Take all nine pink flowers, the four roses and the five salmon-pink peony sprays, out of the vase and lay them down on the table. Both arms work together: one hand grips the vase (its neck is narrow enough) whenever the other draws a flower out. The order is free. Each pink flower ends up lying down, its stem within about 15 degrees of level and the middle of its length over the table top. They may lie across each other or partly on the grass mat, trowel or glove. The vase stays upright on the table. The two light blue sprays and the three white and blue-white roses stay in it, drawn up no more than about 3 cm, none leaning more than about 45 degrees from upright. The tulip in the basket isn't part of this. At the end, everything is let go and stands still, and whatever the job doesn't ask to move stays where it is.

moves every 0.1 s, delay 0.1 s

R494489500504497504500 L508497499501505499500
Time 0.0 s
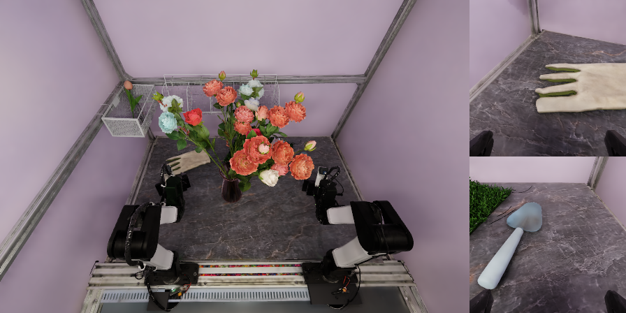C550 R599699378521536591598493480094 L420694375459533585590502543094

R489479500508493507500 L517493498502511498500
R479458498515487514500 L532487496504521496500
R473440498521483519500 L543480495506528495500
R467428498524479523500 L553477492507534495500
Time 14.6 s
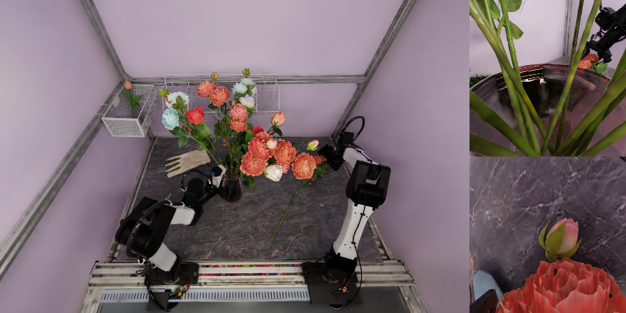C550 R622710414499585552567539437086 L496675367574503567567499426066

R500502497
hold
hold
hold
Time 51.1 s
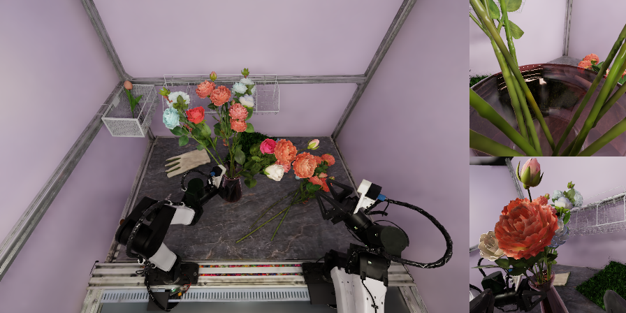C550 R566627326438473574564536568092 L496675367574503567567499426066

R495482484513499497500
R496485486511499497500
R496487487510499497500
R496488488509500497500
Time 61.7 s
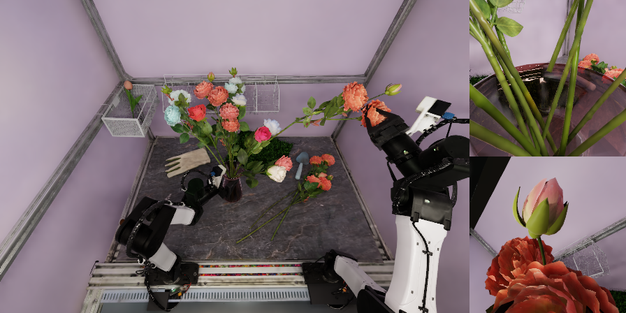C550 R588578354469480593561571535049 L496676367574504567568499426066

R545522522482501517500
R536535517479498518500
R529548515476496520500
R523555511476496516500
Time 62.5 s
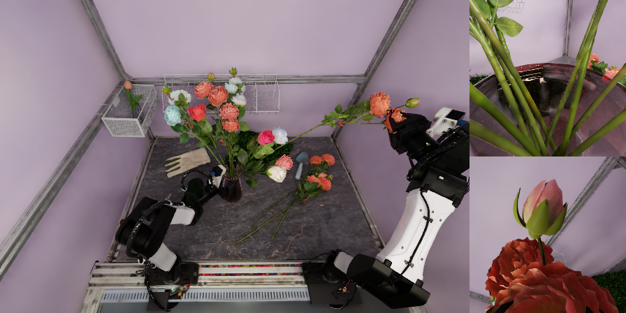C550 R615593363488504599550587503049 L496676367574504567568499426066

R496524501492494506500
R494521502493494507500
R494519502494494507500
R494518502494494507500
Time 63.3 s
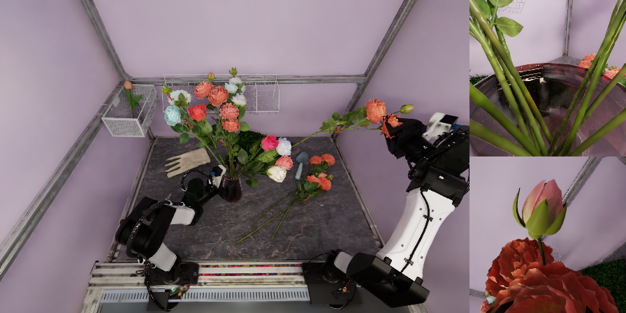C550 R615599363485510598547588499048 L496676367574504567568499426066

hold
hold
R500498499
R500498499
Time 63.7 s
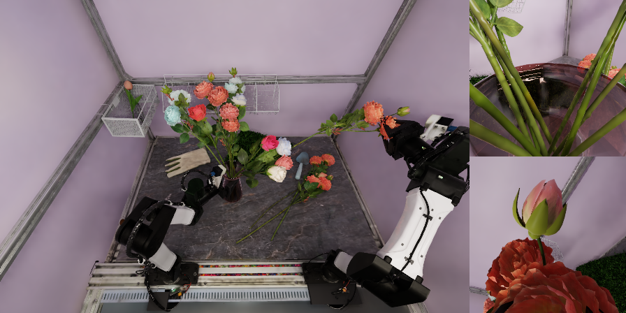C550 R614601364483511598545589498048 L496676367574504567568499426066

R500498499
R500498499
R500497499
R500497499
R500497499
R500497499
R500497500
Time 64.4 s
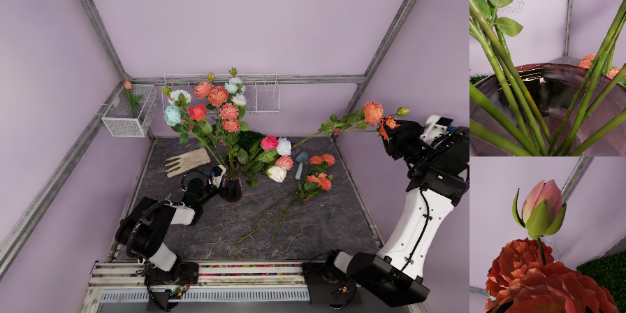C550 R614601363483511598544590498048 L496676367574504567568499426066

R500498500
hold
hold
hold
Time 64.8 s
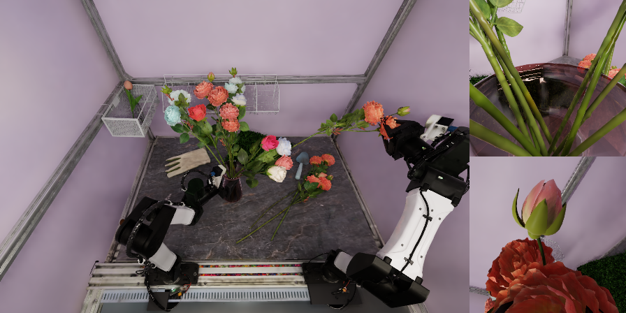C550 R614600363483511598545590498048 L496676367574504567568499426066

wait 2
R502508497497500499500
R505516493493501499500
R505537485486502501500
R504556479479503503500
R497575475473504508500
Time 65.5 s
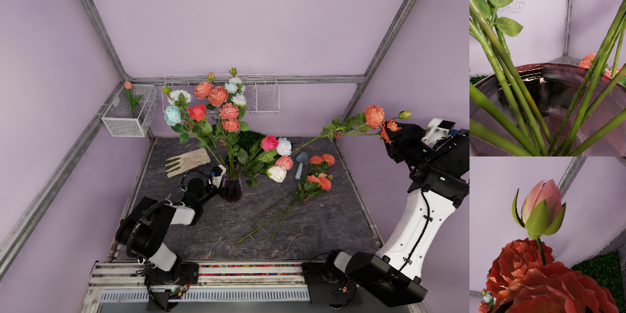C550 R616604361486516598545589492048 L496676367574504567568499426066

R492588475470505512500
R489596475469507516500
R488597474469508517500
R488593473470510517500
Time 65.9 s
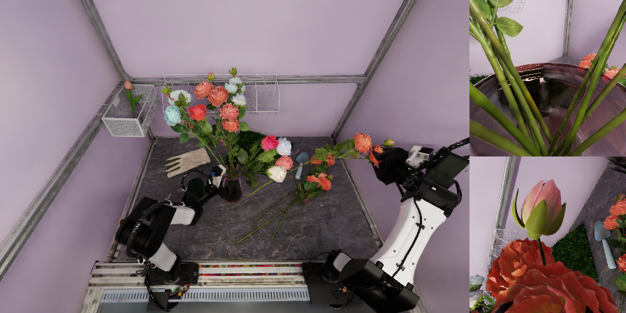C550 R615629353489540591533588466048 L496676367574504567568499426066

R486589473472510518500
R486588472473511519500
R486587471473512519500
R487585469473512519500
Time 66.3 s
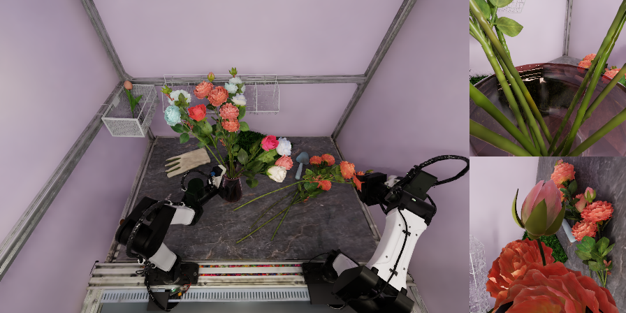C550 R611657345489561578514579440048 L496676367574504567568499426066

R487583468474512518500
R493581466474512516500
R498580464474513514500
R506568468477512509500
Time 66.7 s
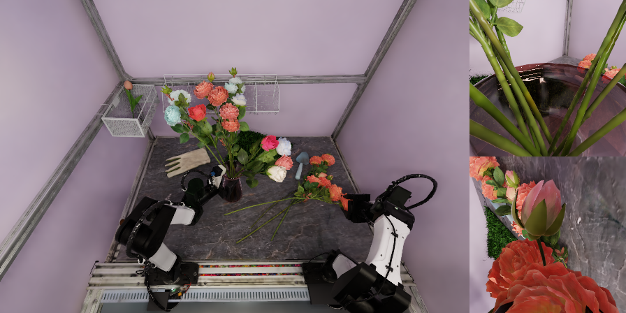C550 R607684335485578561494561421048 L496676367574504567568499426066

R511559472479510505500
R511541480485507502500
R509529486489505501500
R504517490493502501500
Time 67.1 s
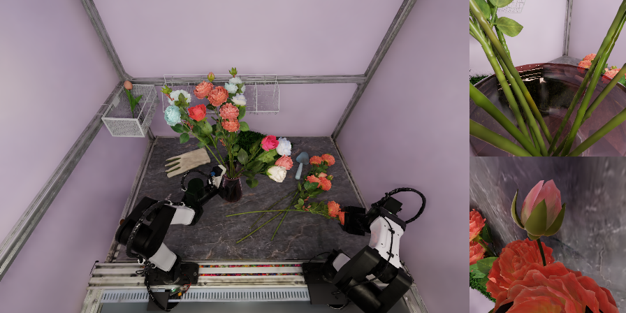C550 R610701327487587547482544412048 L496676367574504567568499426066

R501512492495501502500
R497508493496500503540
R495507493496499503540
R493507493496499504527
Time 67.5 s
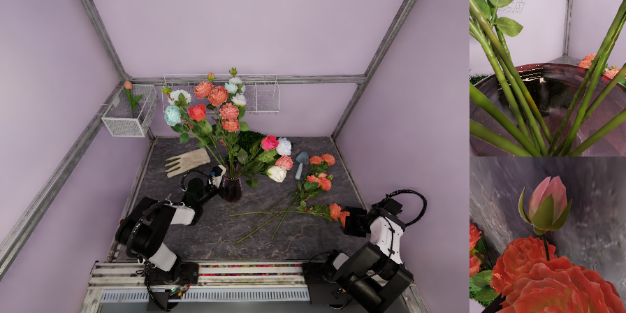C550 R613703327490588546481543412075 L496676367574504567568499426066

R493507493495499504500
R493507492495499504500
R493506493496499504500
R493504494497499503500
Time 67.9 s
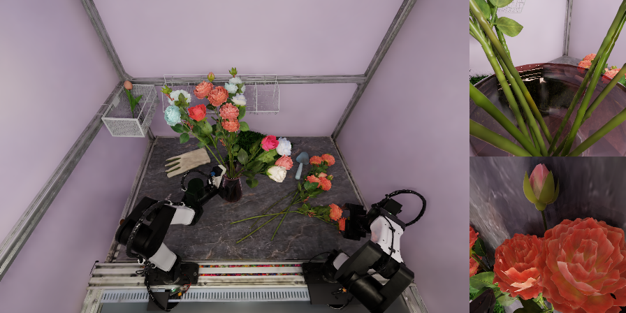C550 R613704326489589544481542411090 L496676367574504567568499426066

R495502495498499502500
R497501497
R498500499
hold
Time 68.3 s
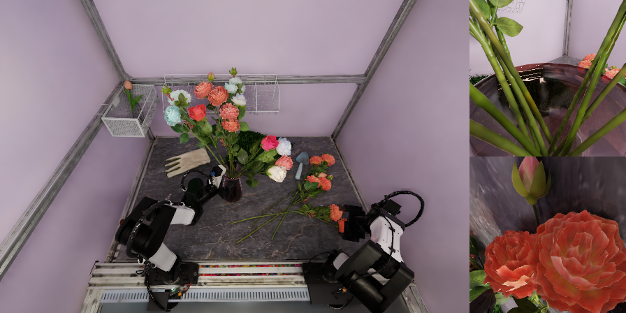C550 R611705325487590542481539410090 L496676367574504567568499426066

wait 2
R501494498
R502488496
R504476493
R506463492
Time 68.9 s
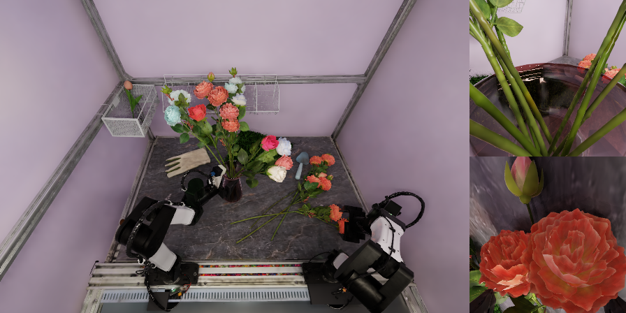C550 R611704323486590541480538410090 L496676367574504567568499426066

R507450491502499498500
R503445489502498499500
R489452499511492496500
R475463509519486493500
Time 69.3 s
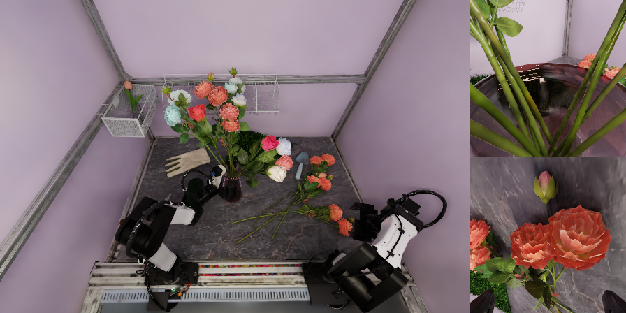C550 R615691321490590543480541411090 L496676367574504567568499426066

R465469517526482490500
R464471523530480489500
R468470526532480488500
R472468528534480486500
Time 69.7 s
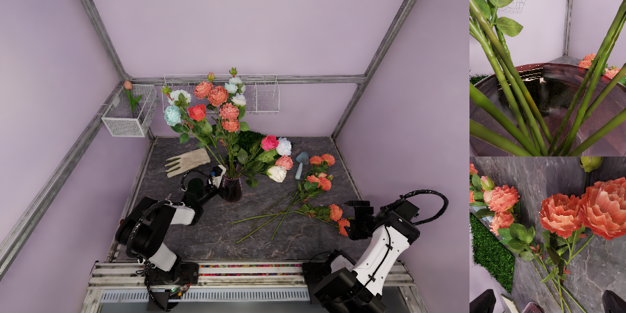C550 R606682324491579561499561421090 L496676367574504567568499426066

R474464529535480485500
R475461528536480485500
R476459527537480486500
R476456525537480486500
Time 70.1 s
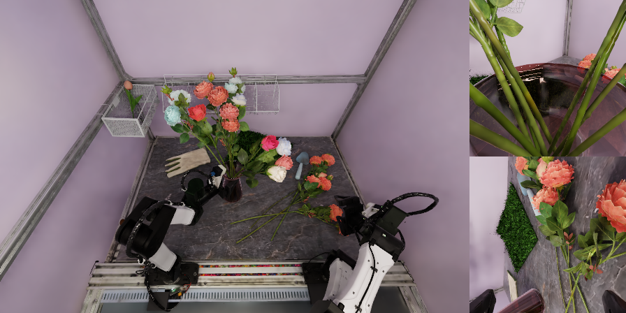C550 R597676330487559580523580445090 L496676367574504567568499426066

R475454522538479485500
R474451520538479485500
R473450517539479485496
R472448515539479484500
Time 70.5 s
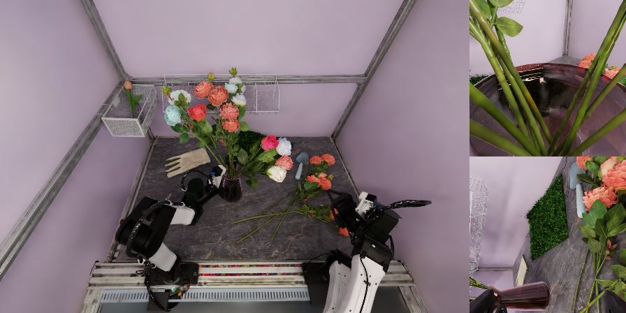C550 R590668336475535590541588478089 L496676367574504567568499426066

R471446511540479484500
R471444508541479484500
R470444504542480483500
R468443500543480483500
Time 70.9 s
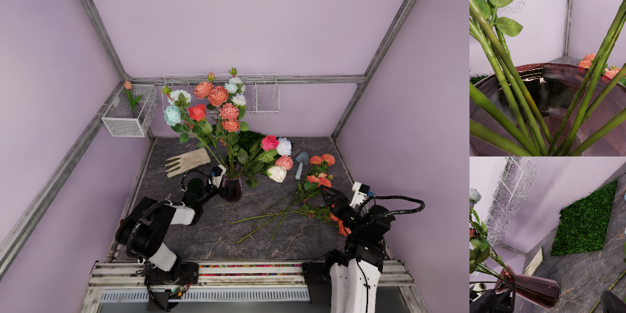C550 R582660341459511591553584514087 L496676367574504567568499426066

R467444496543480483500
R467445493543480484500
R467446489544481484500
R466446485545481484500
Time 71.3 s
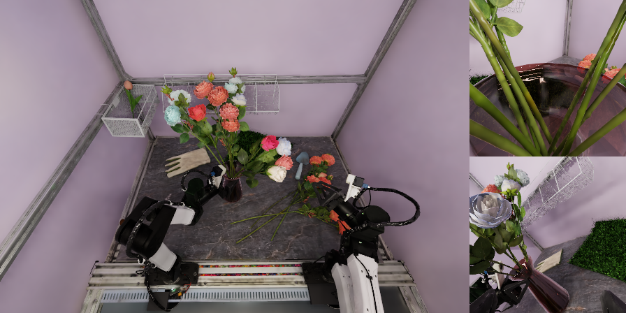C550 R572650343441490580556566550087 L496676367574504567568499426066

R466447481546481484495
R466449478547482484495
R468453476545483486500
R471454474544485487500
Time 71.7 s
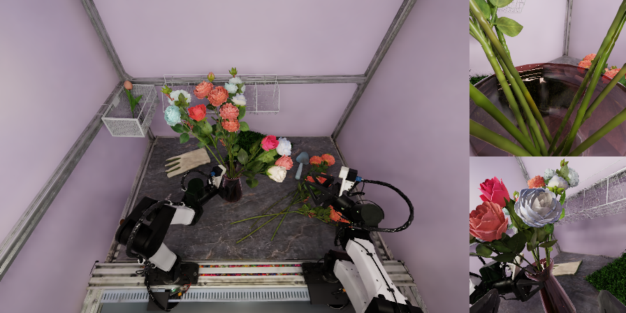C550 R563641343425476561550540577082 L496676367574504567568499426066

R479457476539489490500
R484464478532492492500
R490472480524495495500
R494479484517497497500
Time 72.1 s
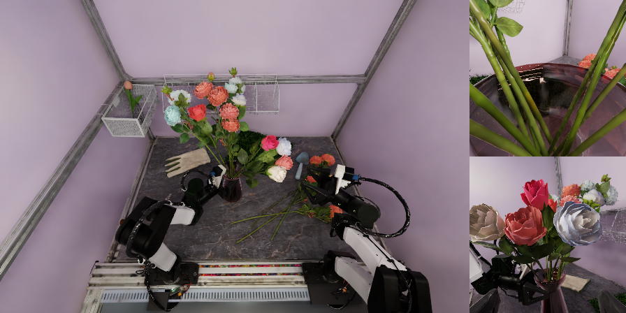C550 R557634340416468545542514589082 L496676367574504567568499426066

R496484489511498498500
R497487493508499499500
R498489495506499500500
R498489495506499500500
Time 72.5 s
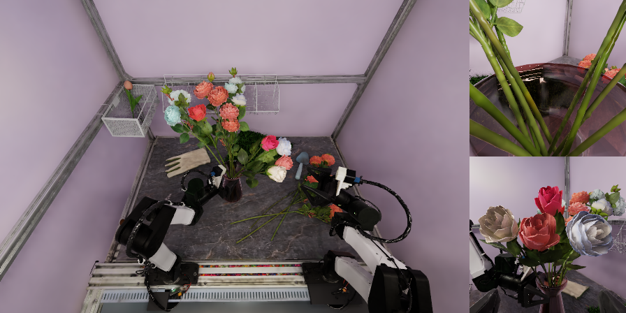C550 R556632338415467541541507591082 L496676367574504567568499426066

R498490496505499500500
R499494498
R500498499
R500500500
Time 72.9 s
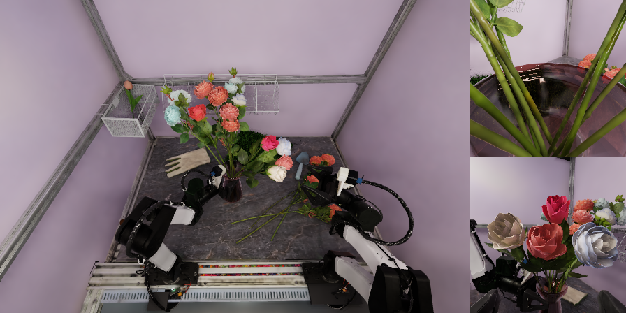C550 R555629337415465538541501591082 L496676367574504567568499426066

hold
hold
R493500503498501503495
R486498505497503506495
R472493512498506510489
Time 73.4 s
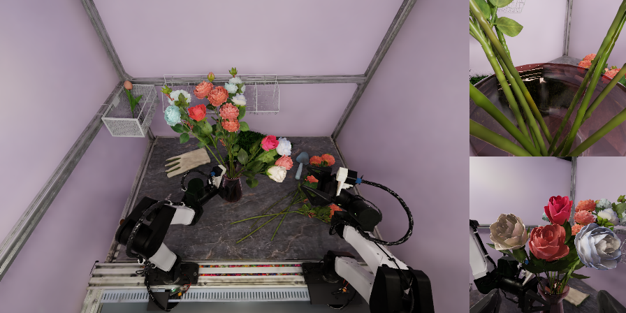C550 R553628336414464537539501592079 L496676367574504567568499426066

R465490522497511514490
R463488535496513510494
R468482542497515506500
R477483542498515502500
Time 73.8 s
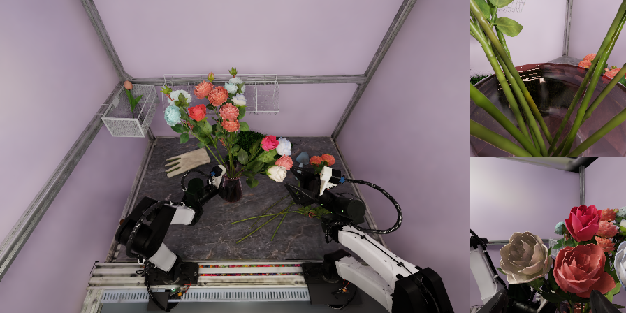C550 R539624336417455534534507594069 L496676367574504567568499426066

R481487535499513501500
R489491521501510500500
R493494515502508500500
R499497510502506500500
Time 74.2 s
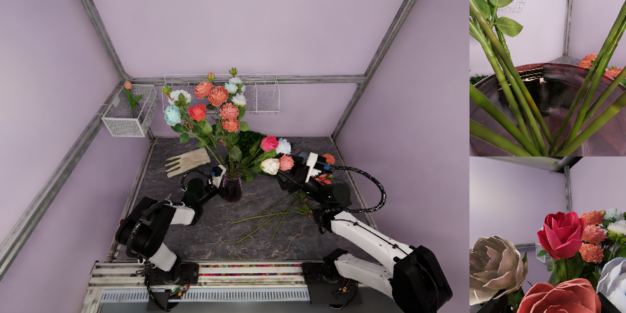C550 R532620345421456542542510590069 L496676367574504567568499426066

R500498507502504500500
R501498504502503499495
R501497503502503499495
R502496502502503500489
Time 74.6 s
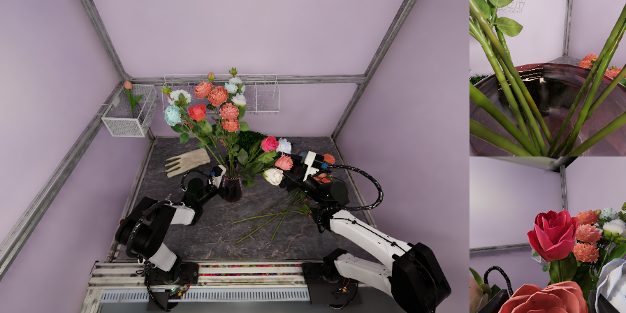C550 R531621347422456544544511589066 L496676367574504567568499426066

R502496501502503500489
R502496500502502500489
R501497500502501500489
R501497499502500500489
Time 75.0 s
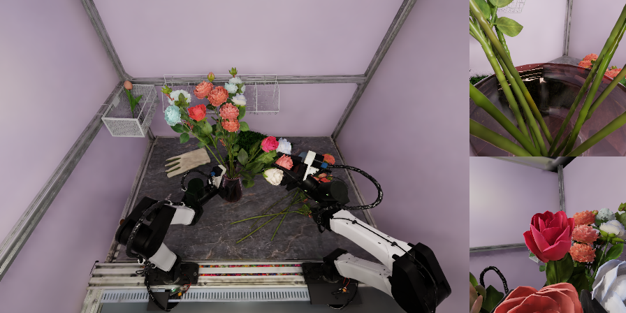C550 R531620348422456545546510588051 L496676367574504567568499426066

R501498499501500500489
R501498499501500500489
R501498499501500500489
R501499499500500500489
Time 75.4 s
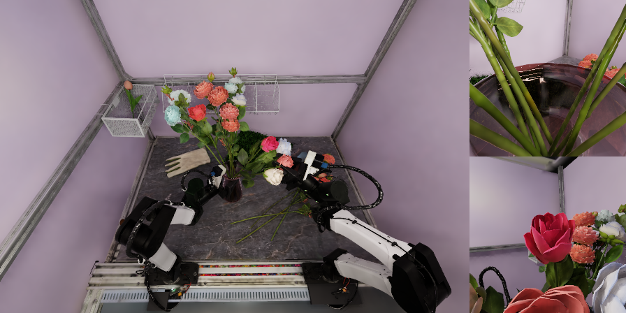C550 R531620348422456545546509588035 L496676367574504567568499426066

R500499499500500500489
R500499499500500500489
R500500500500500500495
R500500500500500500495
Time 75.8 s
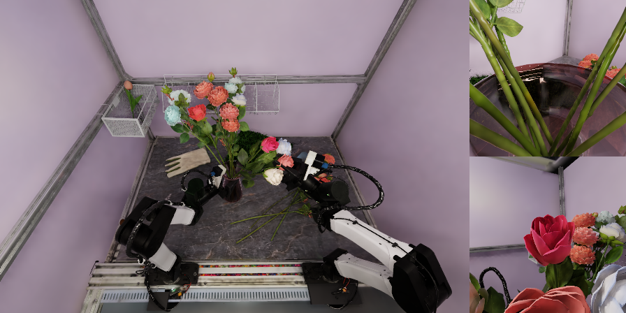C550 R532620348423456545546509588032 L496676367574504567568499426066

R500500500500500500495
R500500500500500500505
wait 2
R506499500500500502500
R512497499501500504500
R518488494502499505500
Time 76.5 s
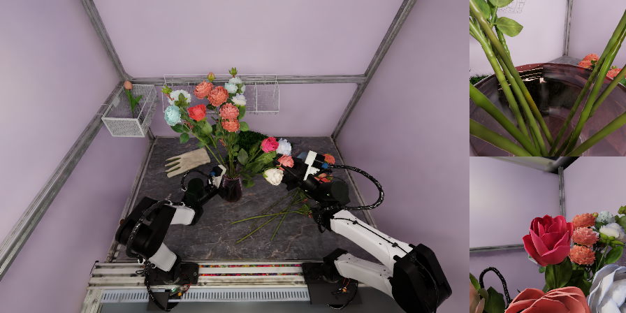C550 R532619348423455545547509588032 L496676367574504567568499426066

R522480489502499506500
R521469481503499505500
R518461477503499502500
R513454477502499500500
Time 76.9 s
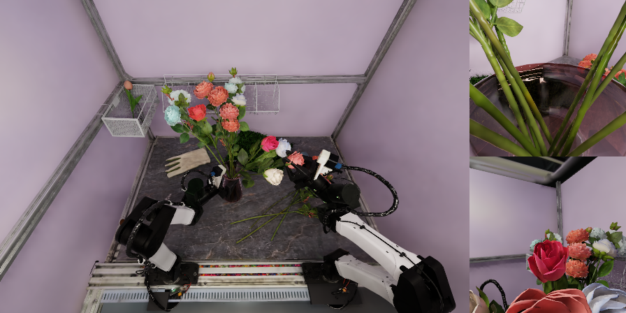C550 R539611344426449544548507588031 L496676367574504567568499426066

R509452479500499498500
R504456482497499496500
R500461486495500494500
R494464489494501495500
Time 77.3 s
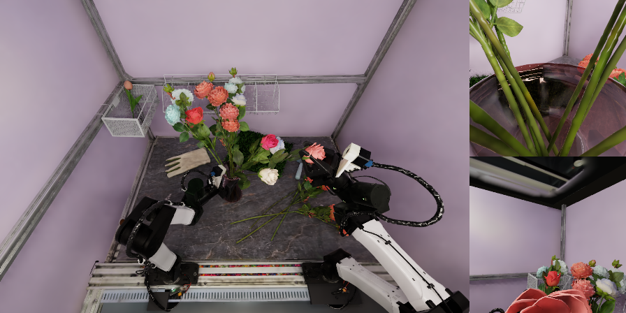C550 R544589334428443540549499587031 L496676367574504567568499426066

R490465492495501495500
R485464498495502497505
R485461503496505499500
R483460508496506500500
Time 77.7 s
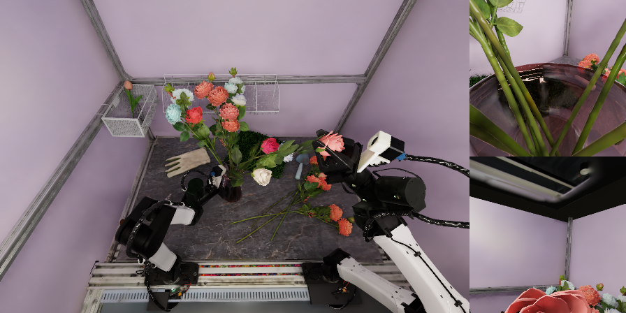C550 R544569324428441535547495588031 L496676367574504567568499426066

R483461512495507500500
R493462507494508497500
R501462499493508495500
R509470493492505496500
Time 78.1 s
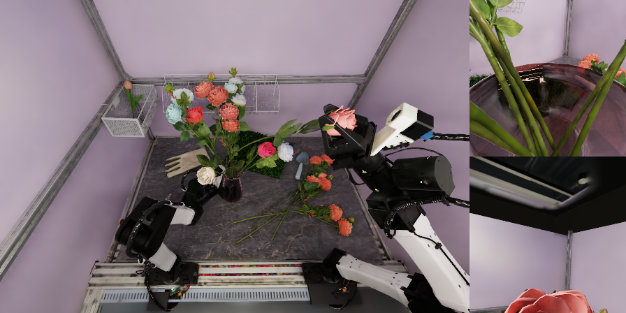C550 R541551321430438536550495587031 L496676367574504567568499426066

R511478490490503496500
R506492496490501496500
R500500501490500496500
R490512512490500494500
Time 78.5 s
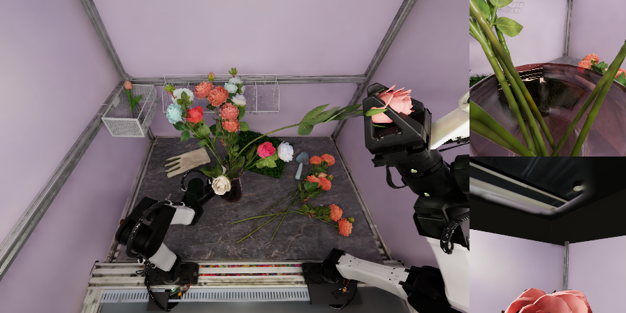C550 R550536311433436538552497586031 L496676367574504567568499426066

R483518518490500494500
R483517519492500494500
R485515517494500495500
R487512514495500496500
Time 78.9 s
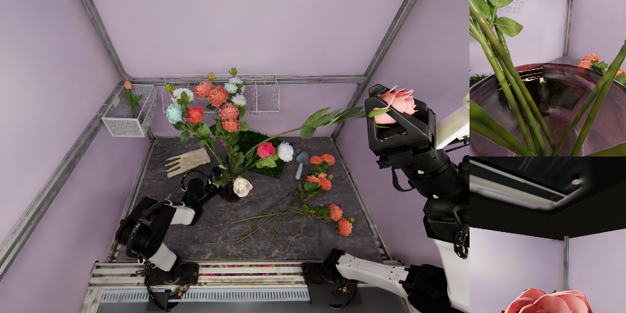C550 R549538312432440541551500586031 L496676367574504567568499426066

R489510511496500497500
R491508509497500498500
R494506507
R496504504
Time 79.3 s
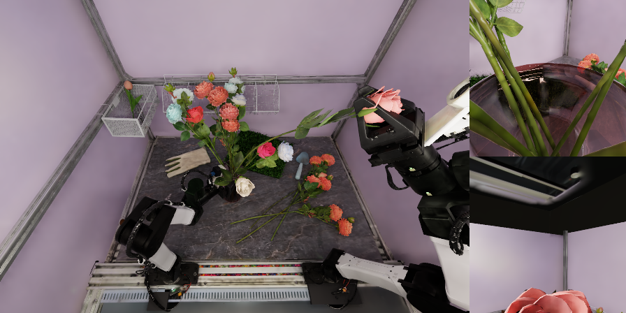C550 R547539315430443543552501585031 L496676367574504567568499426066

R498502502
hold
hold
hold
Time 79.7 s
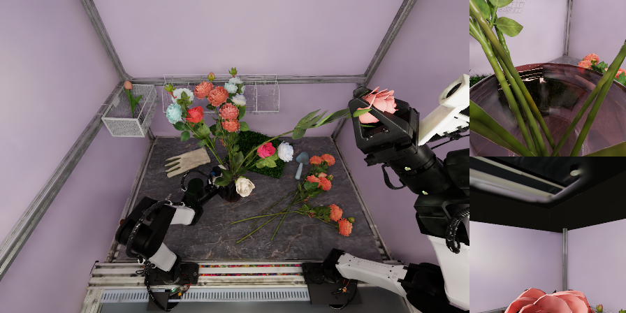C550 R546540316430444544552502585031 L496676367574504567568499426066

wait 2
R507495499499502501500
R514491498498504501500
R530494496494508500500
R544498493491511501500
R548526493483513501500
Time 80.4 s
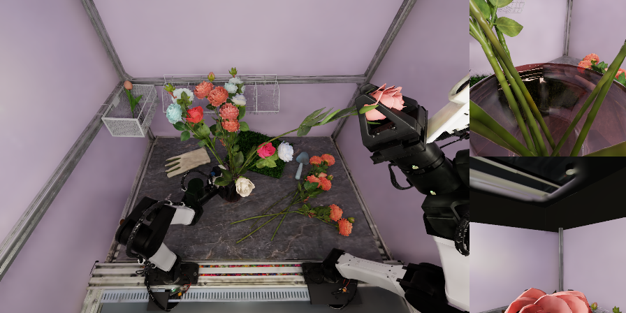C550 R551539316433445549557504582031 L496676367574504567568499426066

R541552492476510502500
R529575502470509503500
R527582513468513506500
R522585533465515507500
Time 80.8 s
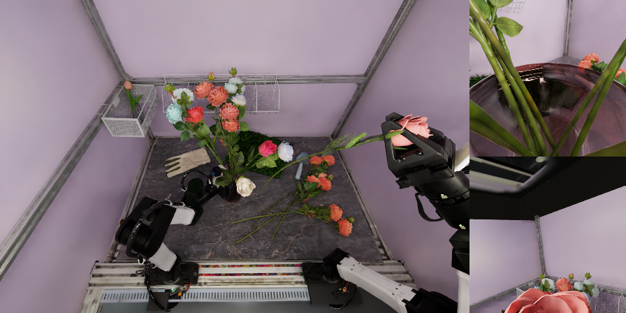C550 R565553313442455568567520571031 L496676367574504567568499426066

R523585542464517508500
R529580542466519510500
R529576535468516512500
R518574526471506514500
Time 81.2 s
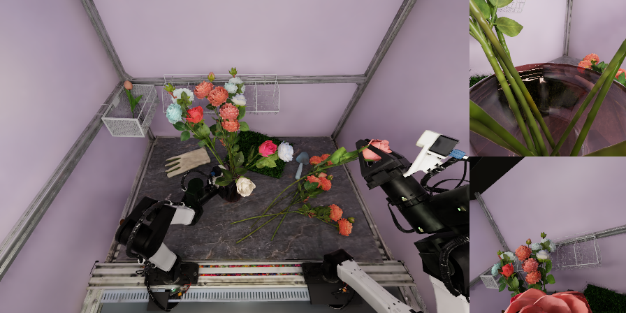C550 R575582328466482592580546539030 L496676367574504567568499426066

R511573523472502514500
R514574524472503513500
R513573523473503513500
R514574524474504512500
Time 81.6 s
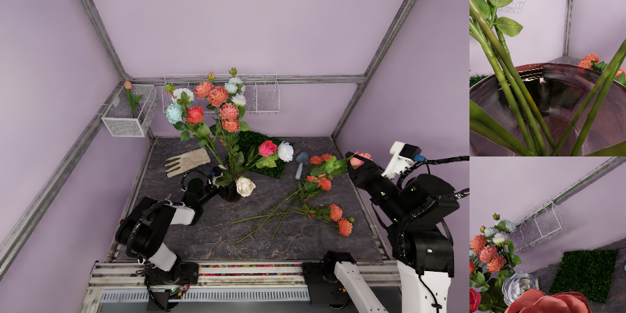C550 R582608338478509597577563511030 L496676367574504567568499426066

R517576526473505511500
R519577526473506511500
R521576524474507510500
R521575521474506510500
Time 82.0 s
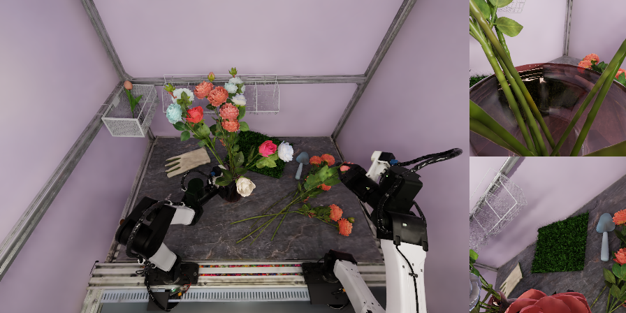C550 R589635347484537591569570484030 L496676367574504567568499426066

R522573519475506509500
R522573518476506509500
R521574517476506508500
R521574516477506507500
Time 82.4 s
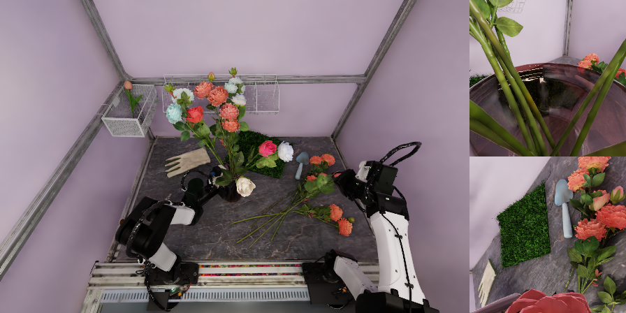C550 R597663353486565575560566455030 L496676367574504567568499426066

R524569517480506505500
R525567516482507503500
R525567515483506502500
R522558514486505500500
